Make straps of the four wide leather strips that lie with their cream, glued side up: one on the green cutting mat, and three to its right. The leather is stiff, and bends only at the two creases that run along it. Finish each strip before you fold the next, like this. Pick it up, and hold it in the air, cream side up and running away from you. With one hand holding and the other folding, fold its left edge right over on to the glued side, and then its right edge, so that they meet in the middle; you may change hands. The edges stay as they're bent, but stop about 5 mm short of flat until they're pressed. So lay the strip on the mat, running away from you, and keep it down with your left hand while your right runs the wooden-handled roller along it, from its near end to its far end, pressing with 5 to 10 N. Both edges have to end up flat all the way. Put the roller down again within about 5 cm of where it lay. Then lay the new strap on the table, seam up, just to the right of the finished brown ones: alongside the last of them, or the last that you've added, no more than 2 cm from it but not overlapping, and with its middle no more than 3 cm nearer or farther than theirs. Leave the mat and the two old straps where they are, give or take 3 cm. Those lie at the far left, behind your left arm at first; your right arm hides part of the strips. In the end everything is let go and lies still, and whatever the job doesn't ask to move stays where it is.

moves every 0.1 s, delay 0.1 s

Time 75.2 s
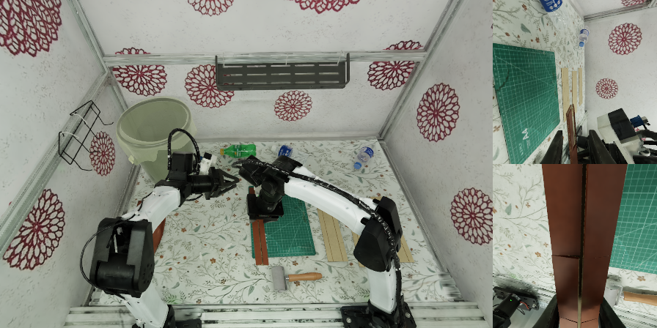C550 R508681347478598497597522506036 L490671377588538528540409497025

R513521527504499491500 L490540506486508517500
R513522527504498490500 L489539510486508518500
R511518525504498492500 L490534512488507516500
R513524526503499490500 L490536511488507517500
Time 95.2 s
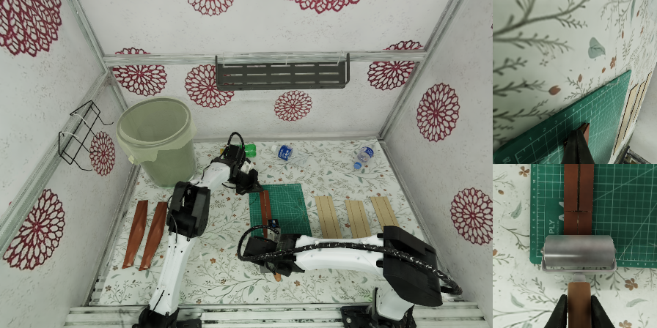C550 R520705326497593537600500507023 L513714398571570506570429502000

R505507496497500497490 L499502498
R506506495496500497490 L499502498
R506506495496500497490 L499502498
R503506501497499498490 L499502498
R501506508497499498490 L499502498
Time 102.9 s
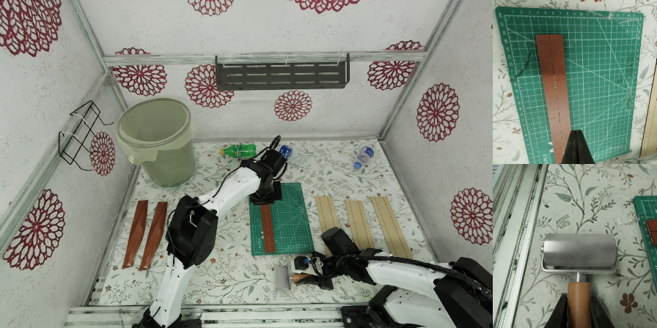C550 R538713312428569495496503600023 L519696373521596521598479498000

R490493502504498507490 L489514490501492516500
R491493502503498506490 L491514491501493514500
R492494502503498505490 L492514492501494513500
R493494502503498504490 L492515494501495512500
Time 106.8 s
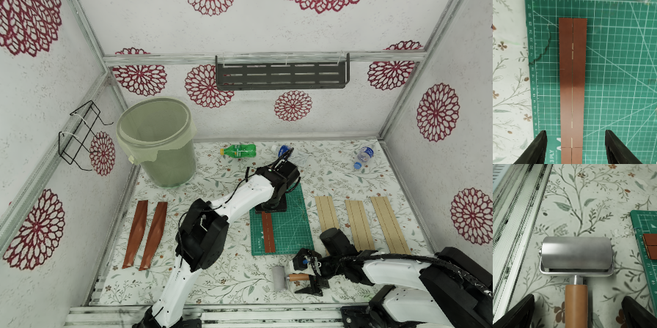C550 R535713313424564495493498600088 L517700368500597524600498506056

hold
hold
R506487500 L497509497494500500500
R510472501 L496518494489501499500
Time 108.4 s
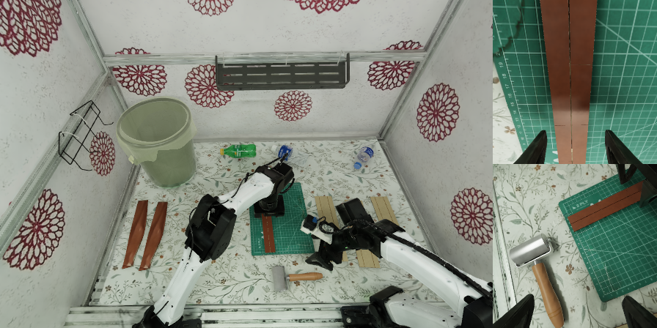C550 R548695331440579512539515591088 L518712366503600504600497504056

R526503529488527486500 L497515500497500502500
R527503529488527485500 L497513500497500502500
R528504529488527485500 L498508500
R528505529488527485500
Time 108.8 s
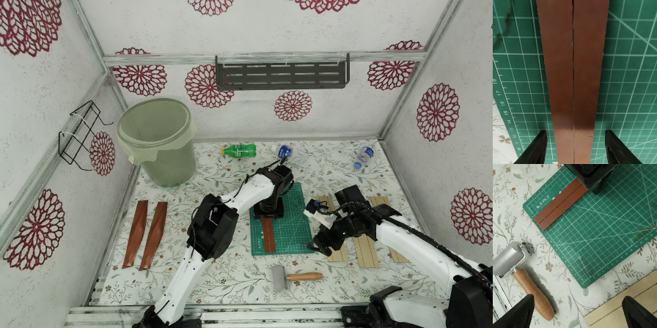C550 R555694341455588516564519574088 L517716366501600501600499504056

R529506528488527486500 L500497501
R529507528488527486500 L500498501
R529508527489527486500
R528508527489527485500
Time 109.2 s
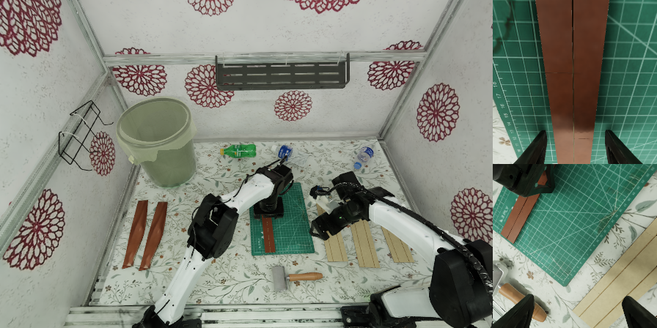C550 R560695349467593515580519557088 L517715367502600501600498504056

R529510527489527485500
R529510526489526485500
R525509517491520488500
R523509514492518489500
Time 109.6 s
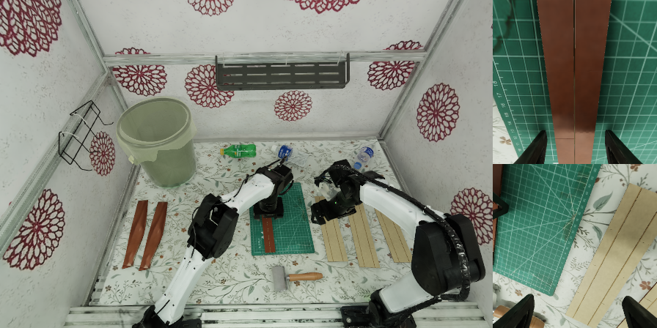C550 R565697359481597512593514535088 L517715366501600501600499504056

R522508511492517490500
R521508513492516490500
R520508510494513491500
R518508508494511492500
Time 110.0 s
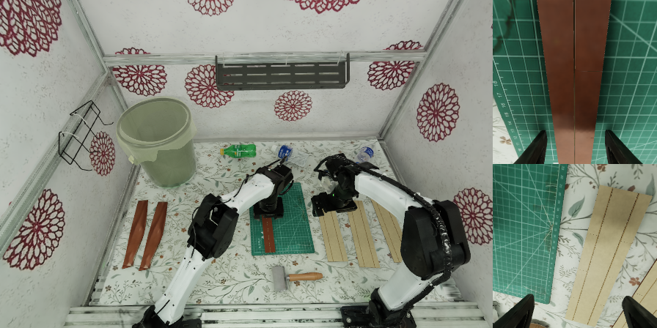C550 R568698364488599508597510520088 L517715366501600501600499504056

R518508505494510492500
R517507507495510492500
R517508506495509492500
R516507506495509493500
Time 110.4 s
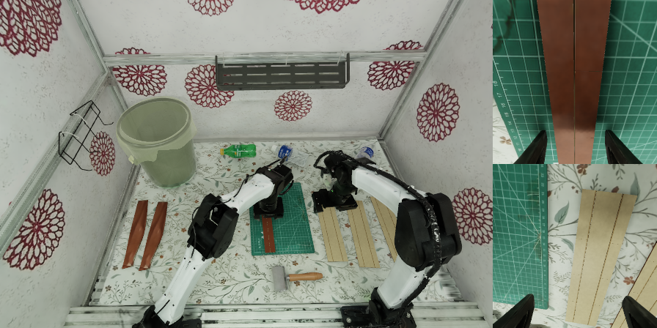C550 R570699366492600505599507512088 L517715366501600501600499504056

R516507506495509493500
R515507503496507494500
R514506500496505494500
R513505499497503495500
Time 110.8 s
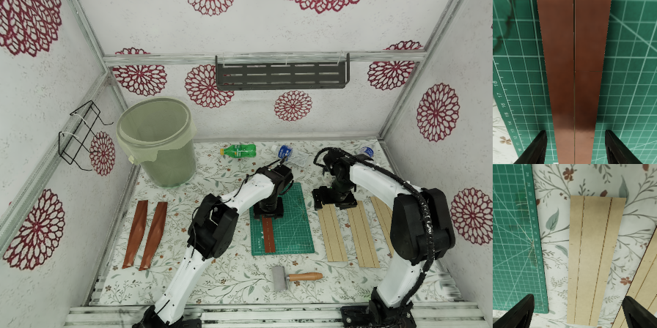C550 R572700368495600504600505505088 L517715366501600501600499504056

R512505499497502495500
R511505500498502496500
R511505500498502496500
R509505500498502496500
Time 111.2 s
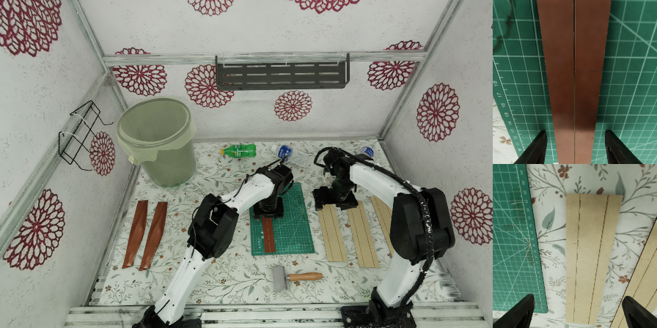C550 R573700368497600502600503504088 L517715366501600501600499504056

R506503500498501497500
R503501500
hold
hold
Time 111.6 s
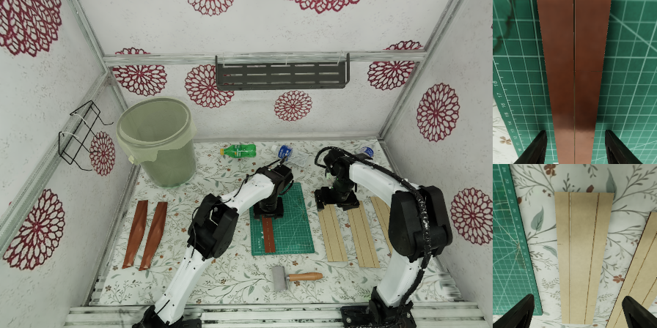C550 R575701368500600501600500503088 L517715366501600501600499504056

hold
hold
L500500500500500499473
L500500500500500499473
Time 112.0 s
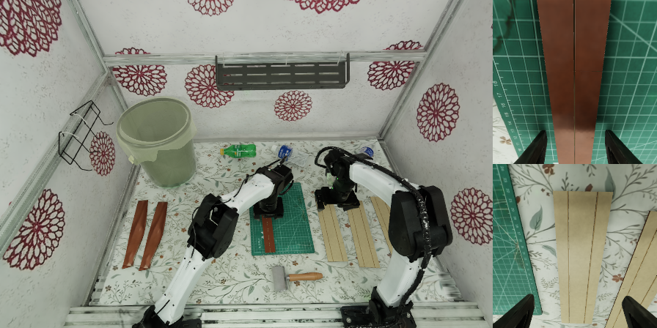C550 R575701368500600501600500503088 L517715366501600501600499504050

L500499500500500500486
L500499500500500500495
L500500499500500500495
L500500499500500500495
L500499500500500500505
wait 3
L500490499
L500480499
L486474498
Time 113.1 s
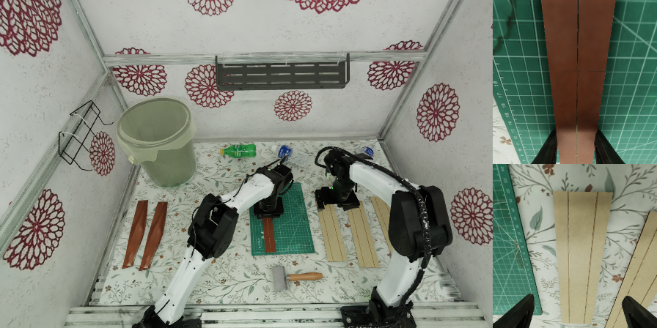C550 R575701368500600501600500503088 L517715366501600501600499505035

L473471496
L461470493500501500500
L457470494
L459474496504502498500
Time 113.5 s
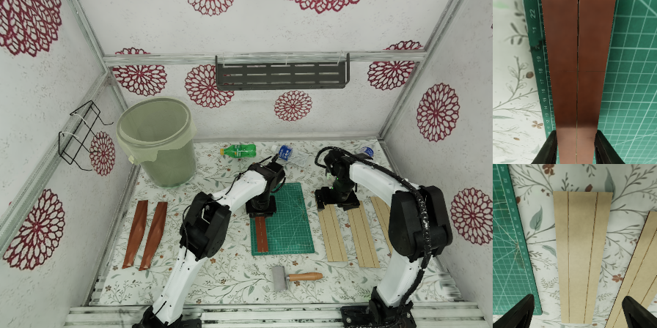C550 R575701368500600501600500503088 L508710365500600498600501506035

L460481496504503498500
L473487499504503498500
L473489501504504498500
L470491500504504498500
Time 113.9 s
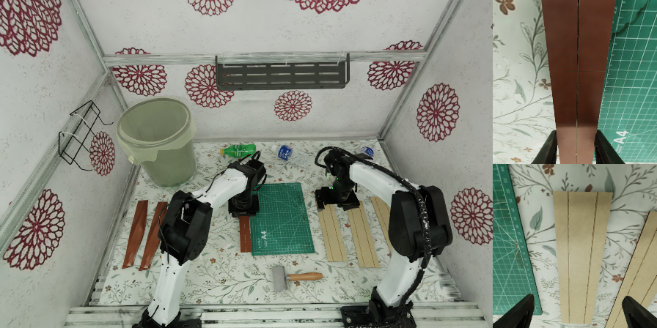C550 R575701368500600501600500503088 L494707363500600498600500506035

L461490497504503498500
L470488500504503498500
L471488501505503498500
L470491500505504498500
